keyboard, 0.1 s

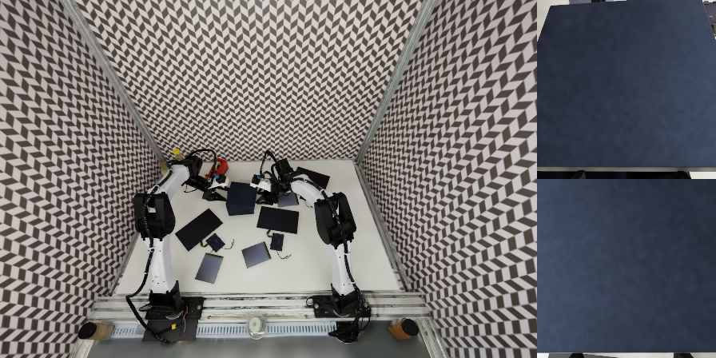R -55 768 524, -76 64 2, 8 6 99, 49. L -211 758 536, 76 64 -3, -9 6 -99, 50. Camera 880, -1 77 64, 100 2 0

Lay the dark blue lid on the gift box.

R> a2 w1 x1 L> a2 w2 x2
